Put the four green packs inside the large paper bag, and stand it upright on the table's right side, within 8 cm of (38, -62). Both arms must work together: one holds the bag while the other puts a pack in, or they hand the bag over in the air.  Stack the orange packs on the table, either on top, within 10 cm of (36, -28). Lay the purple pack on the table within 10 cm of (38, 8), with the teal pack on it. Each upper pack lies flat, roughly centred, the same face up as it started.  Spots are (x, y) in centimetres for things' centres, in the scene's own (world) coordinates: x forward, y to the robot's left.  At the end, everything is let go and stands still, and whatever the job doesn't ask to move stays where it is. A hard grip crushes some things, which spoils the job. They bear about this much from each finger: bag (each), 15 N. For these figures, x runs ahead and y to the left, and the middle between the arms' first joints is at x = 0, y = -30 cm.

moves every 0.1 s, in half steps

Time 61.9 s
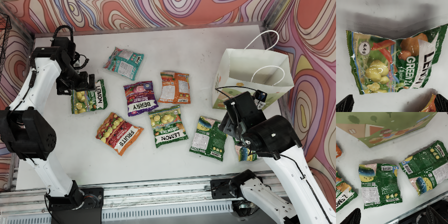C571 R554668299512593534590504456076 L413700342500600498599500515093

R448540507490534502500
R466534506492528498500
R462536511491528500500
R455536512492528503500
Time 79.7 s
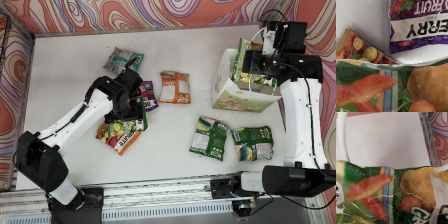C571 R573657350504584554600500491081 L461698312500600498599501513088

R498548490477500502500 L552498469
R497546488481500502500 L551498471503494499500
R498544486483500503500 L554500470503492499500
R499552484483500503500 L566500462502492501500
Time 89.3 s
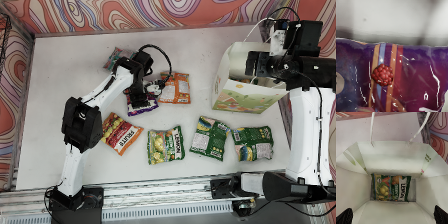C571 R572645343503582557600501494093 L467720344499600498524498403090

R511380490539498496500 L499492502
R514376480542498495500 L500494500
R522392462536496494500 L500496500
R526420444528494493500
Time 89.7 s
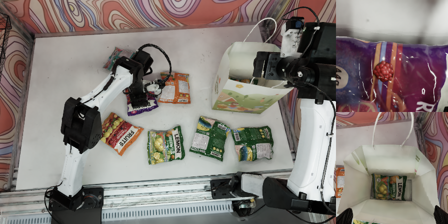C571 R575636337503578562600500494093 L467719344499600498524499403090

R529442432519492491500
R520452456519492493500
R517466455514488493500 L500498500499500502495
R520474452510488492500 L500498500500500500495
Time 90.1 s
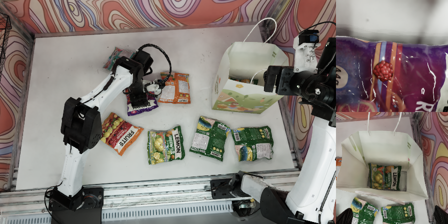C571 R579633325503579561600499496093 L467719344499600498524498403088

R528478440509488491500
R516472457513488491500
R509482456511486490500
R508496453507484490500
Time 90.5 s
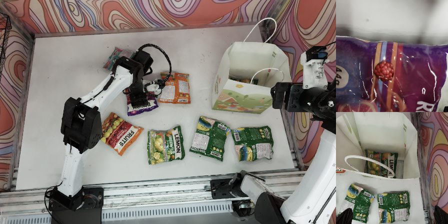C571 R582635314501582557600499499093 L467719344499600498524498403086

R513506444504484491500
R511496463509486491500
R501508470507484490500
R497522474503484488500 L500498500
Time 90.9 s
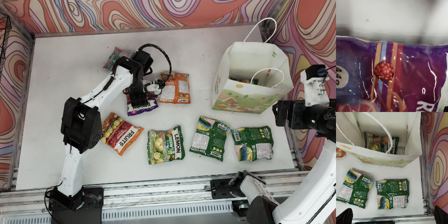C571 R583641304498586551600500504093 L467719344499600498524498403086

R498540466499484488500
R504520482506490487500
R504524486504490486500 L500496500500500500495
R501534487501488487500 L500496500500500500495
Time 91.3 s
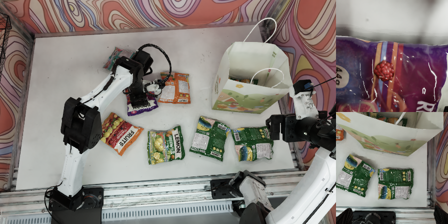C571 R581650297495590543600501509093 L467719344499600498524498403085

R502552481494490489500 L500496500500500500495
R509534491500492487500 L500498500500500500508
R515536496500494485500 L500498500
R517546497496492485500
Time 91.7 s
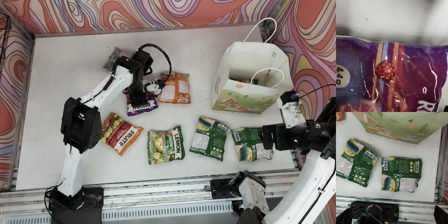C571 R578660291492594533599504514093 L467718344499600498524498403085

R518562495492492485500
R523540508499492482500
R528542520502492481500 L499498502
R531550528503490479500
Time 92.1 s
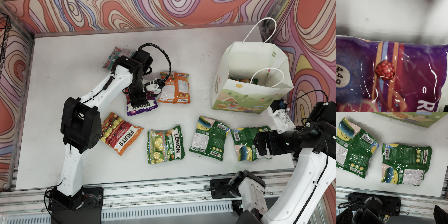C571 R578671287490597521598506517093 L467718344499600498524498403085

R531568528498488481500 L502498501
R532546530502492481500
R536546541503492479495 L500478500
R540554547503490479495 L498454499
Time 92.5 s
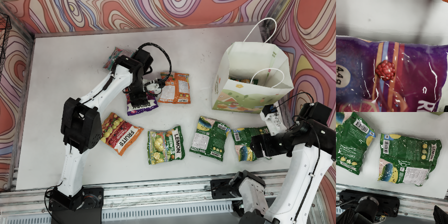C571 R579681286491599512598506521090 L468716344499600498524499403085

R541574550495490482500 L500434500
R539554549501492483500 L498448495
R541552554505492480500 L492448490
R542556557505490480500 L487446485497500503500
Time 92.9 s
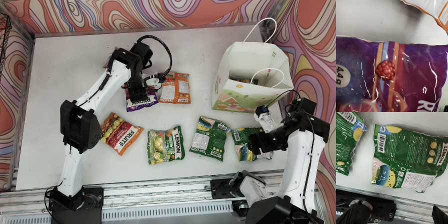C571 R581693288491600499596509525089 L468707345500600500524500403085

R540572556499490482500 L488434488
R537556553503492484500 L491448491
R533528548513494482500 L464458488
R529502547521496483500 L433474482
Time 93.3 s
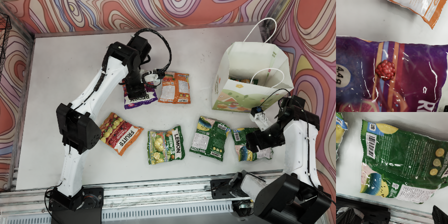C571 R583702290493599491596510527089 L467698345501600501524501403085

R525496540520496485500 L416478481495500502500
R521496536517498486500 L407486488
R520494533517498488500 L409498491
R517494530516498490500 L413512493500506500500
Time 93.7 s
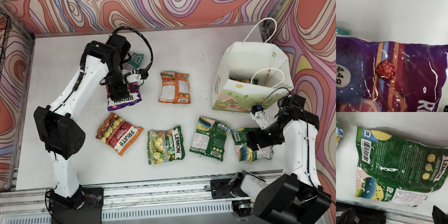C571 R584702292496600495596506529089 L451695341500600498527498404085

R513494524512500492500 L441516499500506500500
R508496517509500495500 L442516502500506500500
R505498509 L437514502503506499500
R500498504 L421516494500506500500
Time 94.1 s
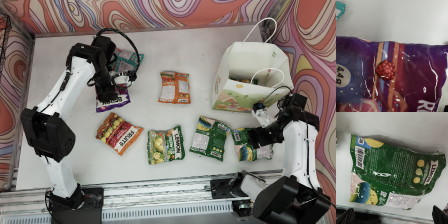C571 R586701295498600499596502529089 L440696340499600497526497404085

L435510498
L433510502503506499500
L432514499503506499500
L420518492500508500500
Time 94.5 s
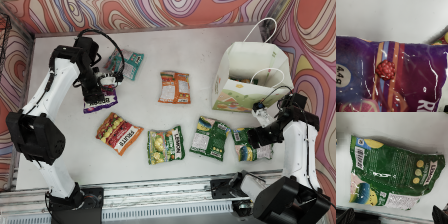C571 R586701295498600500596502529089 L428696340500600497526498404085

L436514495
L433512497
L432514495502506501500
L421516490500506500500
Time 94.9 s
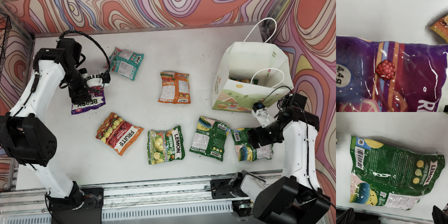C571 R586701295498600500596502529089 L418696339500600498526498404085

L435514492
L432518495
L433524493500508500500
L424528489500508500500
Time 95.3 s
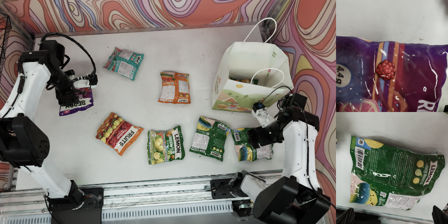C571 R586701295498600500596502529089 L405698338500600498527498404085

L434550491500506500500
L452564495
L476564500500508500500
L491562505500508500500
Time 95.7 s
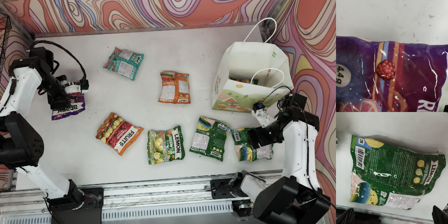C571 R586701295498600499596502529089 L397703336500600497527497404085

L497560507
L499566502
L501566498
L501564498
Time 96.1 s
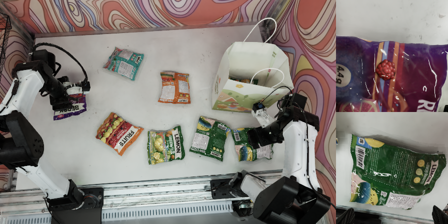C571 R586701295498600499596502529089 L397708337500600501525501403085

L502556496
L501558494492502498500
L502558492492502498500
L502560492492502498500
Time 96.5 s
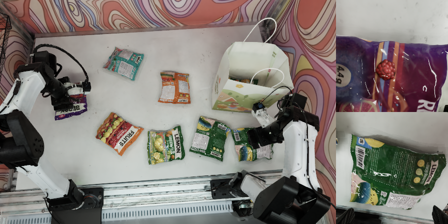C571 R586701295498600499596502529089 L397710338500600502525502403085

L502562490490502498500
L502558490490502498500
L502554490490502498500
L503548488490500498500
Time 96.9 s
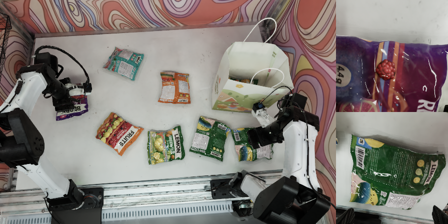C571 R586701295498600499596502529089 L397712338500600502525502403085

L503544488490500498500
L502544486490500498500
L502544486490502498500
L504538486490500498500
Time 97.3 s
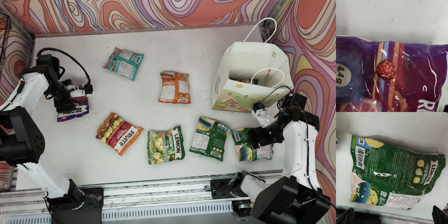C571 R586701295498600499596502529089 L397716337500600499524499403085

L501522494
L500506500
hold
hold
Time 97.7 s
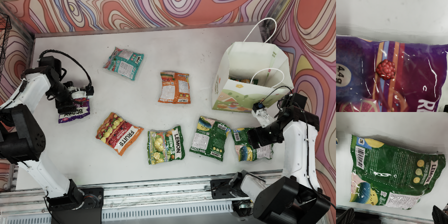C571 R586701295498600499596502529089 L397718337500600498524498403085

hold
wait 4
R502522501500498500505 L501498498500500500514
R502544501500498500505 L500498500500500500510
R502562501 L501498498500500500506
